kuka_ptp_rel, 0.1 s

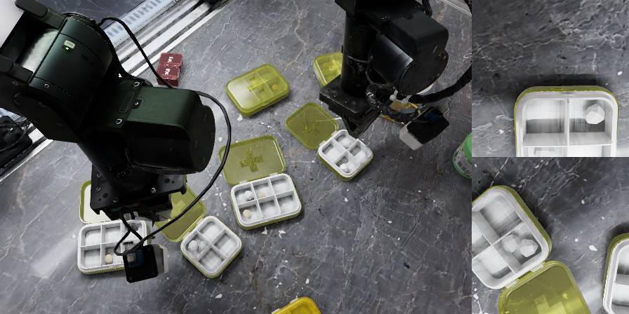R joints 29 95 65 -49 6 65, 299 -159 89, 21 0 -98, -59 -80 -13, 12. L joints -24 117 87 -46 -3 -18, 408 128 63, 24 -6 -97, -11 -99 3, 7. Camera 484 -221 569, -31 34 -89, 74 67 0

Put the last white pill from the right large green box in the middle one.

R: PTP_REL {A1 0.65, A2 2.76, A3 3.36, A4 -0.65, A5 -0.17, A6 -0.01}
R: GRIP(0.0)
L: GRIP(8.0)
